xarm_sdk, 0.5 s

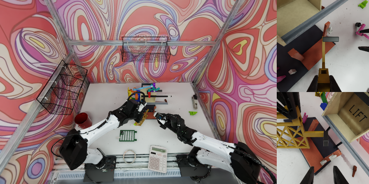R 265 -91 150, 75 54 -39, 67 -58 47, 29. L 275 28 163, 44 -55 -71, -71 -69 10, 16. Camera -123 65 890, 64 -2 -77, -2 -100 1
right.set_servo_cartesian([264.6, -91.5, 149.6, 129.4, -52.4, 92.9])
right.set_gripper_position(270)
left.set_servo_cartesian([274.8, 27.8, 163.0, 171.9, -44.3, -40.2])
left.set_gripper_position(148)

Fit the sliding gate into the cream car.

right.set_servo_cartesian([281.2, -74.7, 163.3, 122.5, -54.6, 99.6])
left.set_servo_cartesian([274.6, 27.8, 162.8, 172.0, -44.3, -40.2])
left.set_gripper_position(0)
